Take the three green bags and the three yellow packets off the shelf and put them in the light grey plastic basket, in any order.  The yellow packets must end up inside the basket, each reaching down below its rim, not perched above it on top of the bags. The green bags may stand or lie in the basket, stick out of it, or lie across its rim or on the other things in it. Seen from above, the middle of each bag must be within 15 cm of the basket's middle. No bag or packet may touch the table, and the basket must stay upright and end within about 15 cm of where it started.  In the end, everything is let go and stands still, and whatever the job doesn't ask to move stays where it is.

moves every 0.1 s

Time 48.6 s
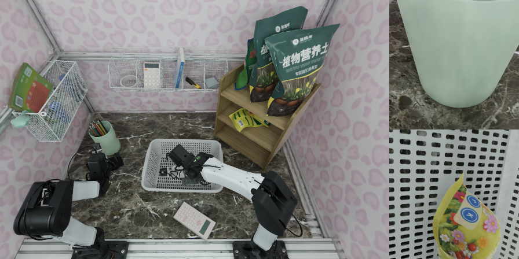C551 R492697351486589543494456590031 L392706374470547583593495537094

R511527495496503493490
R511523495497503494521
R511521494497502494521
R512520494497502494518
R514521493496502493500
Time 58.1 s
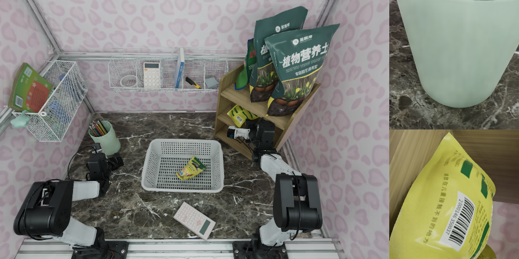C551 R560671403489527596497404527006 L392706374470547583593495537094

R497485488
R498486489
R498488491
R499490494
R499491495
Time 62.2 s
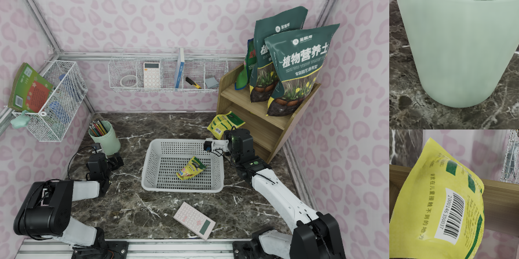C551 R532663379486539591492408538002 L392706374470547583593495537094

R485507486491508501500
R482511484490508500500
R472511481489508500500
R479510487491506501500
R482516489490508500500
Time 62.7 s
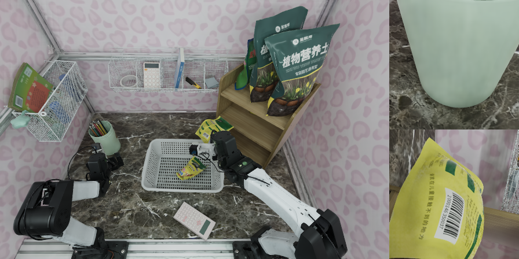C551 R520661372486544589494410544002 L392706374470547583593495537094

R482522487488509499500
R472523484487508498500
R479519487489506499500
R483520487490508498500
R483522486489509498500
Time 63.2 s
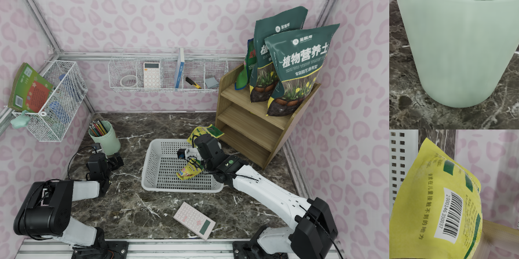C551 R509665367488553584495415553001 L392706374470547583593495537094

R474524483488509497500
R481522486490507497500
R485525486490508497500
R486527485490509496500
R476528482490509495500
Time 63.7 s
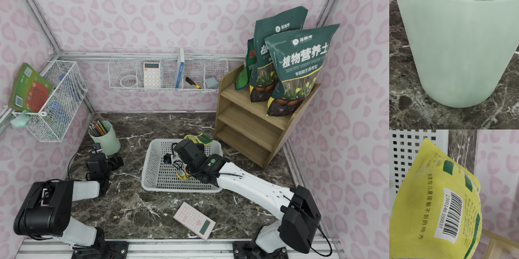C551 R497669361490561579496421561001 L392706374470547583593495537094

R483525485492507496500
R486529487491508495500
R489532489491509494500
R481536490490510494500
R486532489491508494500
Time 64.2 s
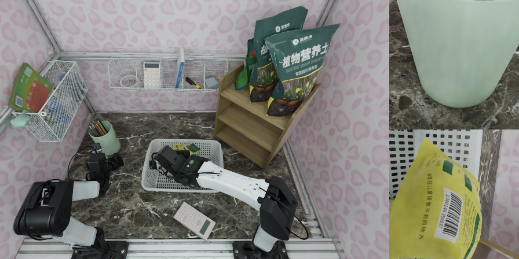C551 R484677356492568573498427568001 L392706374470547583593495537094

R490537492491508493500
R492539496491508493500
R491539498491508494500
R491545497490507493500
R494544496490506493500
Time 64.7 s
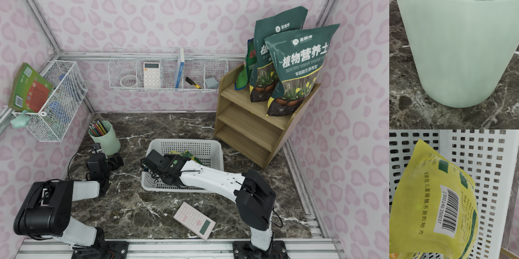C551 R477686357496573568502432573000 L392706374470547583593495537094

R496542497491505494500
R499544494490505493500
R502542493490504492500
R500500500500500500500
R500500500500500500500
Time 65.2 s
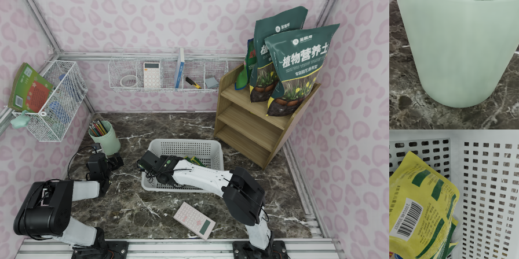C551 R473691358496575566505434575000 L392706374470547583593495537094

R502500499
R506507497498501496500
R508511495497501494500
R509512495497501494500
R509512495496501494500
R510512494496499493500
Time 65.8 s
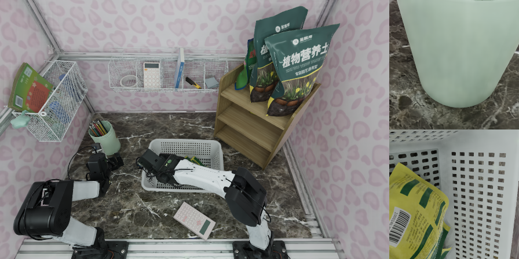C551 R471689359494573568507433573000 L392706374470547583593495537094

R511513492494494492500
R511513489492487490500
R512513485490479490500
R513510482489474490500
R511506481489471492500
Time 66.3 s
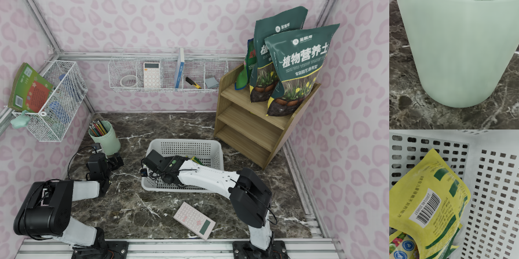C551 R475692355490580560486440578000 L392706374470547583593495537094

R506504481491470494500
R503506482492472495500
R502508485494478496500
R501507490496485498500
R501507493497491499500
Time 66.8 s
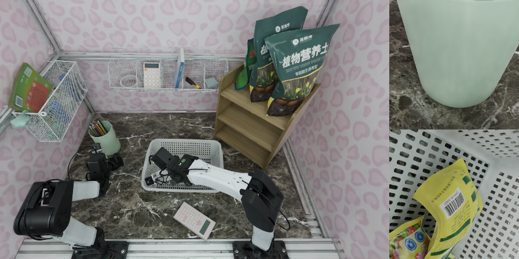C551 R476692351479584550463446575000 L392706374470547583593495537094

R502506495497495499500
R502505496498498499500
R503504496
R504504497
R504503498
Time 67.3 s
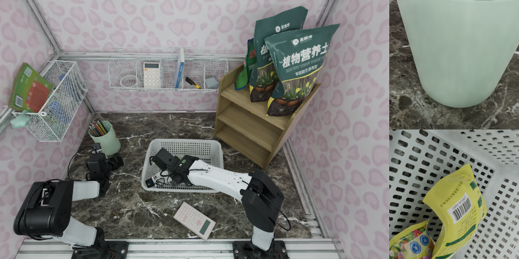C551 R476693350478585549461447575000 L392706374470547583593495537094

R502501499
hold
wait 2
R499503501500500500540
R498506504500500500540
R497509505500500500540
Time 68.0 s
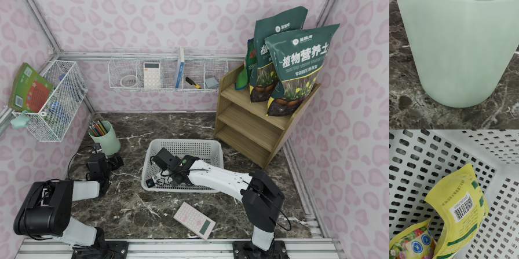C551 R476693350478585548461447575044 L392706374470547583593495537094

R495512507500499500523
R493519509500499500515
R491526512
R490534514
R490539515498499497500
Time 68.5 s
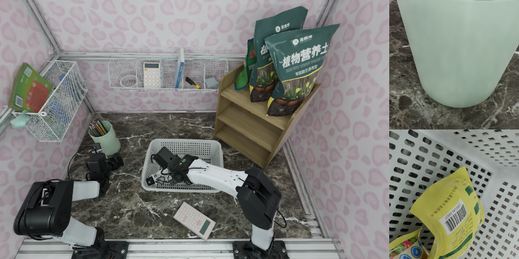C551 R474697354477584549462446575062 L392706374470547583593495537094

R490538515
R490536515
R490526511
R492517507
R494511504
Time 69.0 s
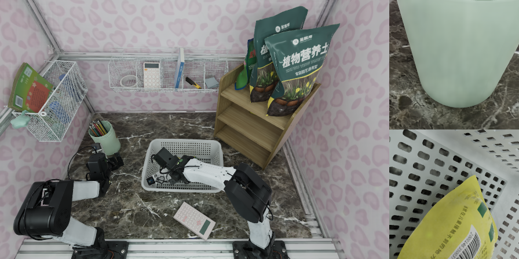C551 R473705357478585548461447575062 L392706374470547583593495537094

R495510503500500500460
R496511502500500500460
R496511502500500499460
R498511502499500499477
R500510501499500498484
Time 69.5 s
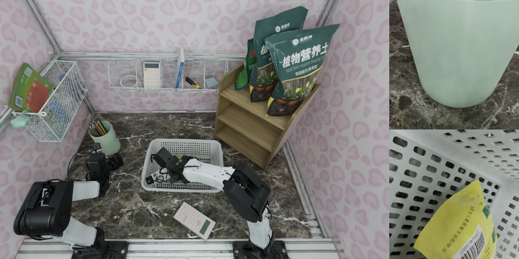C551 R472705359476584549462445574018 L392706374470547583593495537094

R501509500499500498484
R502509498498500497484
R502501495498500497490
R502492493498500497490
R502484490498500497490
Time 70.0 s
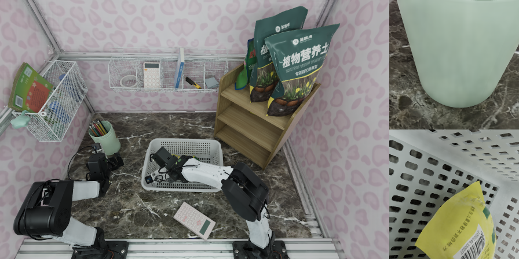C551 R471705359477584549461445574017 L392706374470547583593495537094

R501477488498500498490
R500479489
R499481492
R499483496
R498483497
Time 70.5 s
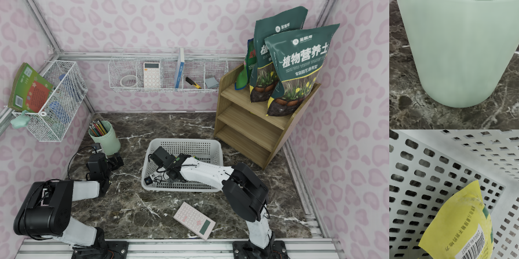C551 R471704357479586547459449575016 L392706374470547583593495537094

R498483497
R498483497
R498484497501501503490
R498484498501501503490
R498485500502501503490
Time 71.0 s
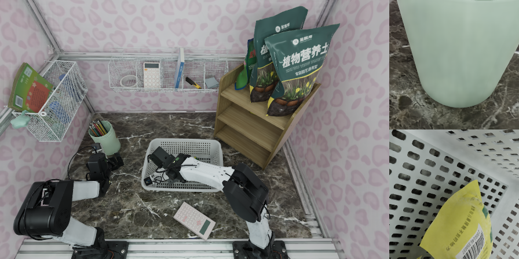C551 R472703356480587546459450576016 L392706374470547583593495537094

R497486502502500503490
R496489503502500503490
R496492504502500503490
R496494504503500502490
R497495504502499502490
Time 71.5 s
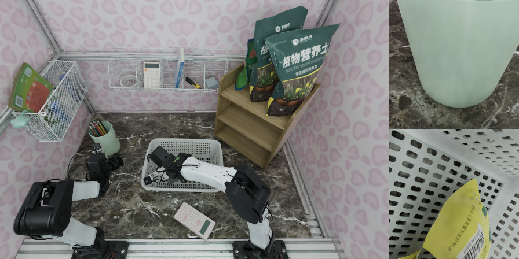C551 R472701355480586546460450577015 L392706374470547583593495537094

R497496504
R497497503
R497498503
R499499502
hold
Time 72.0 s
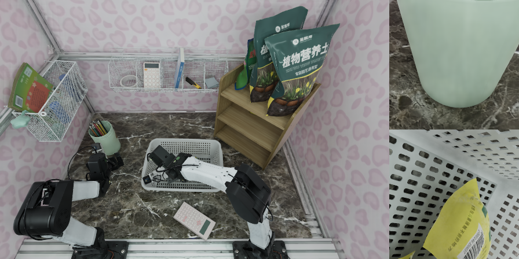C551 R471700356478585547461448576015 L392706374470547583593495537094

hold
hold
hold
R499505500500496498490
R498510500500492497490
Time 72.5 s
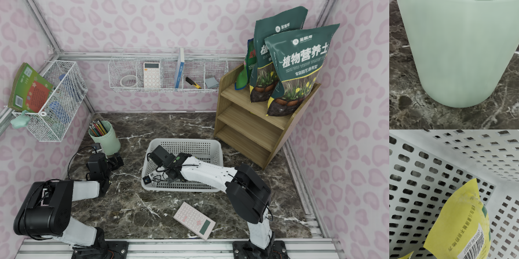C551 R470699356477585547458448574015 L392706374470547583593495537094

R497513500500489496490
R498513500500492496490
R500517499499492495490
R501521498499492495490
R501524498498491494490
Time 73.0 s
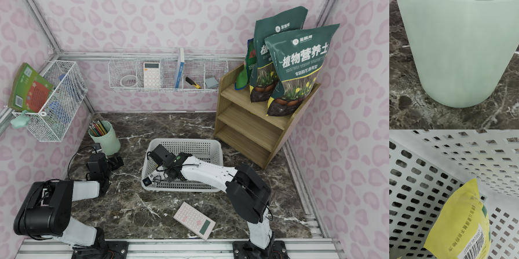C551 R468699357473584547450446568015 L392706374470547583593495537094

R501527497498491493490
R502527497497492493490
R503527496497494494537
R503527496496496495537
R503528495496498495527
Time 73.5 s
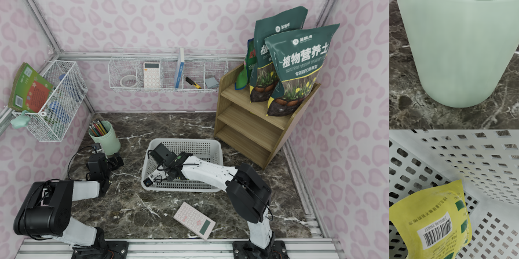C551 R467698358470583547445445563050 L392706374470547583593495537094

R505530493495499494500
R507531492494499493500
R508530493494500493500
R507523494495500495500
R507517495497500496500
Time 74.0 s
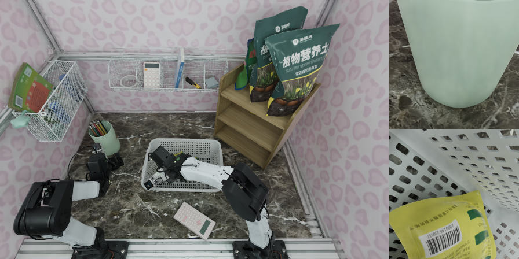C551 R468704357472585544443448564050 L392706374470547583593495537094

R505510497498501497500
R504505498
R503503498
R502503498
R502503497
R502503497
R501502498
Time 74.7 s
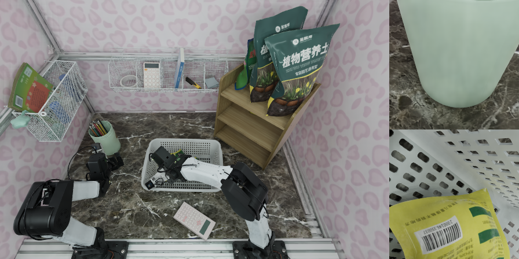C551 R468705357473586544444449565050 L392706374470547583593495537094

R501502498
R501501498
hold
hold
hold
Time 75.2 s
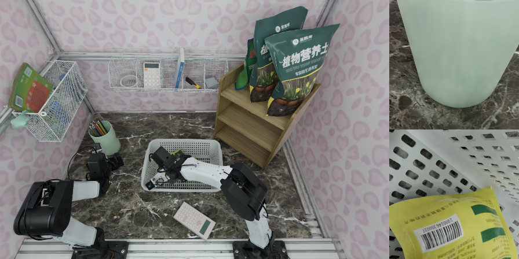C551 R469706357474586543443450566050 L392706374470547583593495537094

hold
R498498500
R498498500
R500486498
R502475495
R511462498505503502500
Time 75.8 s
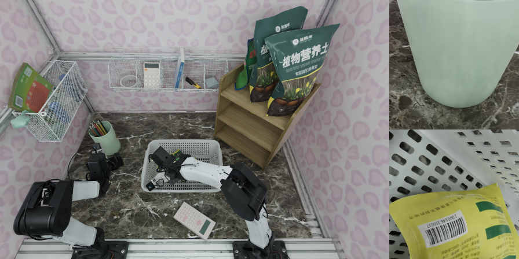C551 R470706355477588541441454566050 L392706374470547583593495537094

R519449502509507504500
R528444512514512507500
R534446521518516509500
R529458522515515510500
R529464527516517510500
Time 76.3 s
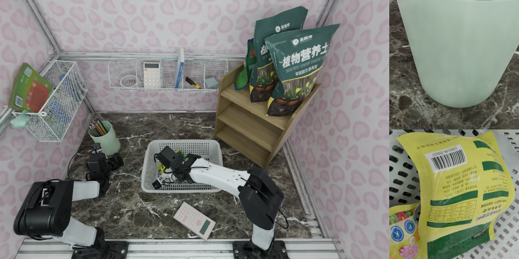C551 R481696355483584552444448565050 L392706374470547583593495537094

R531463532518518512500
R530461531518517513500
R532456532520517514500
R532453534521518514500
R530456532521517514500
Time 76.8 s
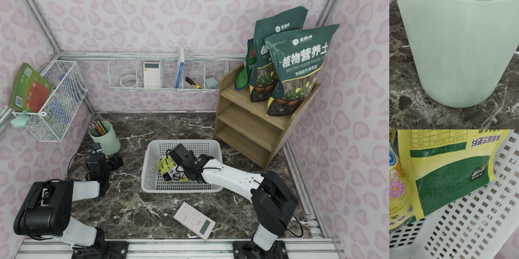C551 R494691362491576565455439565050 L392706374470547583593495537094

R533456532521518514500
R535456531522518514500
R534456529521517513500
R536455530522517514500
R537454529523518513500
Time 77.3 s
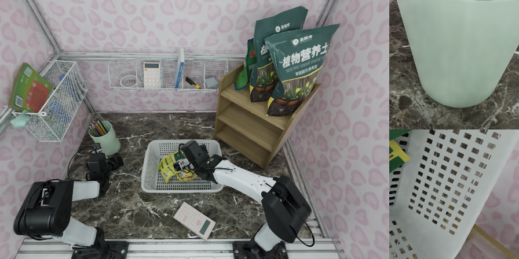C551 R507686370500565576468428562050 L392706374470547583593495537094

R536456527522517513500
R537454526523517512500
R539453526524517512500
R538454523523516512500
R540453523524516512500
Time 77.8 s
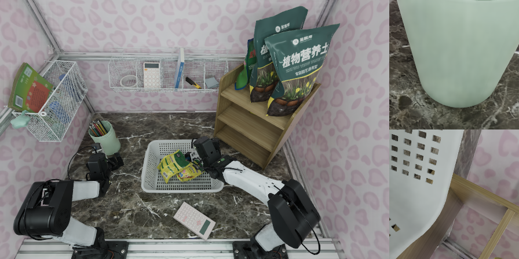C551 R522682377513554583480419555050 L392706374470547583593495537094

R541452522525516511500
R538453520524515511500
R540452520525516511500
R542451519527517511500
R536454516525515510500
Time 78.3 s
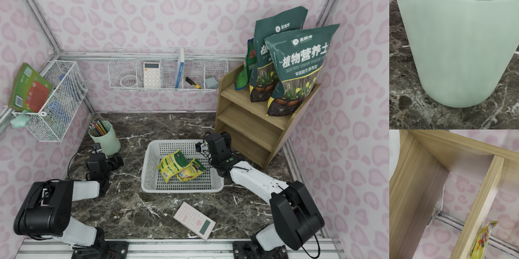C551 R535677383526541587490411545050 L392706374470547583593495537094

R539453516526516510500
R542451517527516510500
R537456514525514510500
R539463518522513509500
R538469522519511508500
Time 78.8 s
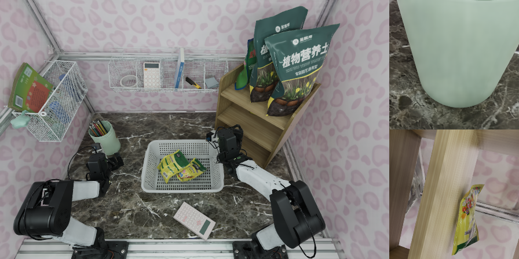C551 R549671388538529588499405532050 L392706374470547583593495537094

R535473522517509507500
R533474524515507506500
R526469524516504507500
R500500500500500500500
R500500500500500500500
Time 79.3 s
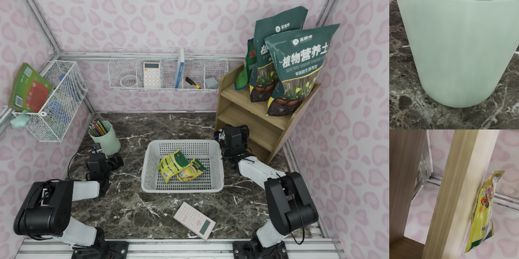C551 R557678392544533584498407537050 L392706374470547583593495537094

R495495496
R500490499504501502500
R506486501507502503500
R505484502508503503500
R505483502509503504500
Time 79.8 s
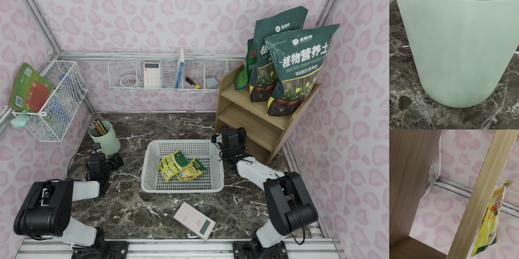C551 R555680391543536583494409542050 L392706374470547583593495537094

R505483502509503504500
R497487496507502503500
R483495482503500502500
R476500475500499501500
R481497479
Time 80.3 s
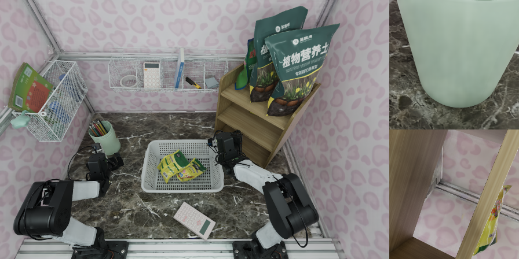C551 R549681386541536584493410542050 L392706374470547583593495537094

R495493489
R504492495503503502500
R505492497503503502500
R505492497503503502500
R504492498503502502500
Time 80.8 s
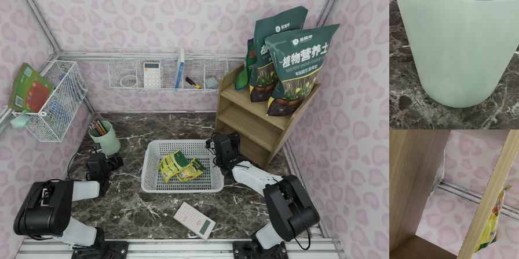C551 R548681385542536583493410542050 L392706374470547583593495537094

R503492498502502501500
R502494499
R501497500
hold
hold
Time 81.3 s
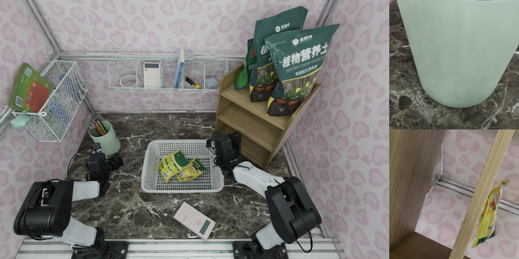C551 R549680384543535583494409541050 L392706374470547583593495537094

R499498501
R499498501
R499498501
R499498501
R499498501
R500498501
R500498501
R500489497506500501500
R501479492510501501500
R503469487516502502500
R503465483518503501500
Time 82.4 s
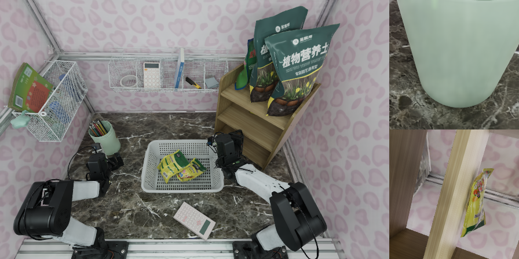C551 R550673382545527585497405532050 L392706374470547583593495537094

R506468482519503500500
R510471483519504499500
R518476483519506499500
R522479484520507499500
R527481488519508499500
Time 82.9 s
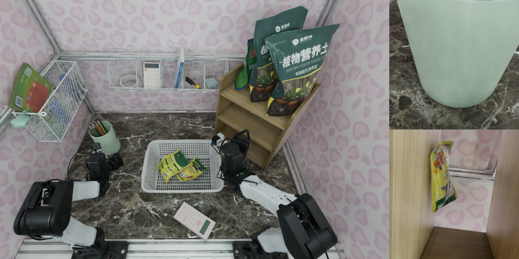C551 R555664376550508586498400510050 L392706374470547583593495537094

R531483492518509499500
R532485501514510499500
R530492509509510498500
R527500516504509497500
R525501519503509497500
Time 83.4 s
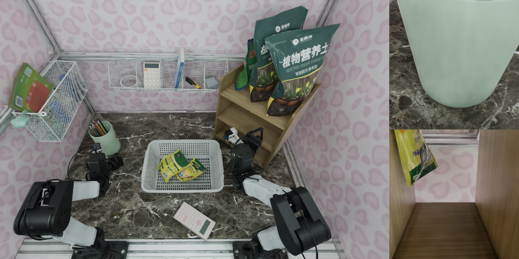C551 R569660377563496578498400497050 L392706374470547583593495537094

R524497521504508498500
R524497521504508498500
R524499521503508497500
R524501521502509497500
R524502521501508497500
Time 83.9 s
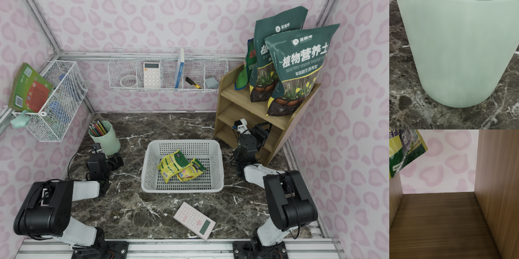C551 R580659385573492568495400494050 L392706374470547583593495537094

R524502520501508497500
R524504519501506498500
R521506519500503498500
R513507514
R510508515
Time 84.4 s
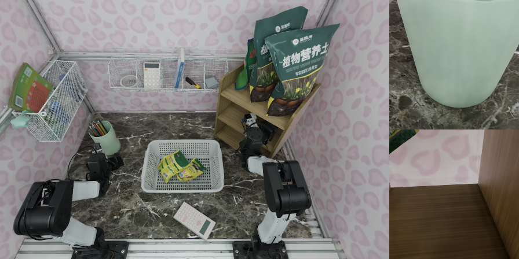C551 R590659390580490559494400492050 L392706374470547583593495537094

R507508516499497498500
R507509518498496498500
R505509515498496499500
R503509514499496499500
R502510514498496499500
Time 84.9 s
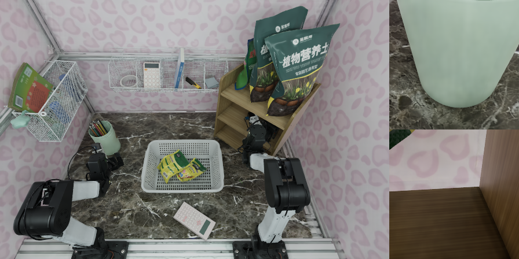C551 R594659393580490558493401492050 L392706374470547583593495537094

R502512515498496499500
R503512514498496499500
R503512514498496499500
R502511513498496499500
R500511511498496499500
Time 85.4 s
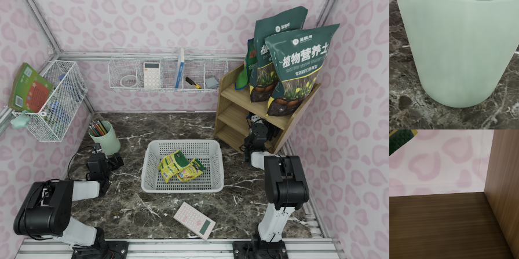C551 R596660395580489558493401492050 L392706374470547583593495537094

R498510510498496500500
R496510509498496500500
R496510508498496500500
R496511508498496499500
R497511508498496499500
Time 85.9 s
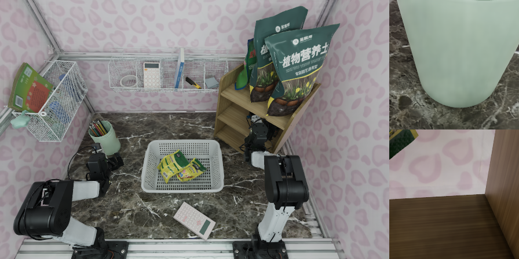C551 R596660396580490559493401492050 L392706374470547583593495537094

R497509507498496499500
R498505504
hold
hold
hold
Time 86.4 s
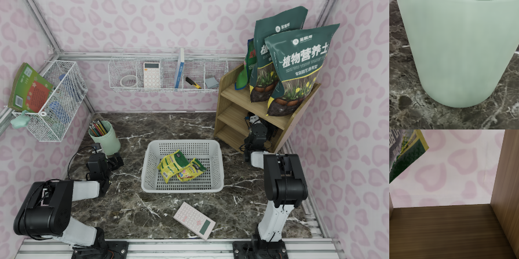C551 R596662398578490562493401493050 L392706374470547583593495537094

R501501498
R501502498
R500502499
R500503499
R500503499
R500503499
